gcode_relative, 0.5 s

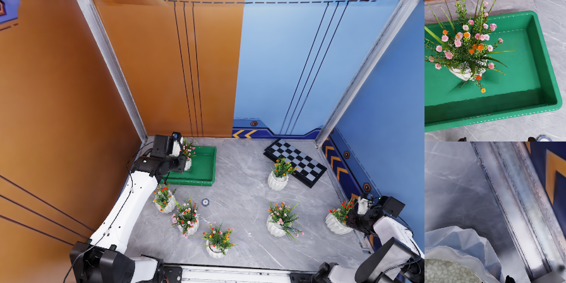R 216 -508 70, 33 -26 -91, -43 -90 10, 11. L 375 242 258, 65 -12 -75, -17 -99 1, 43. Camera -65 74 852, 68 4 -73, 4 -100 -1

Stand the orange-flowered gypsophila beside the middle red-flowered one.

T1 G91 G1 X-0.6 Y0.6 Z1.1 A0.3 B0.1 C0.1 S31.1
T2 G91 G1 X0.0 Y0.0 Z0.0 A0.0 B0.0 C0.0 S43.8
